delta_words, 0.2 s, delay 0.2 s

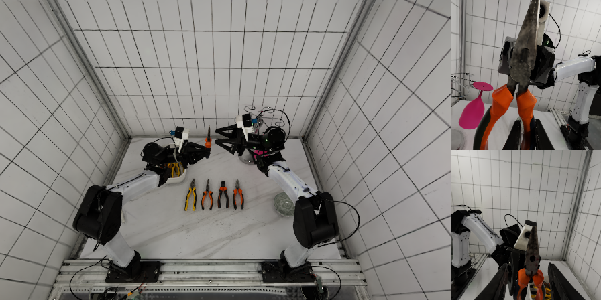R -20 475 464, -98 -19 2, 3 -6 100, 45. L -68 545 454, 98 -18 0, -4 -20 -98, 13. Camera 899, 0 76 65, 100 0 0

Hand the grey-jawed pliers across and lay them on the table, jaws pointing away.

R left 24 down 2 away 7 tipnear 2 tipright 1 close 1 L close 13
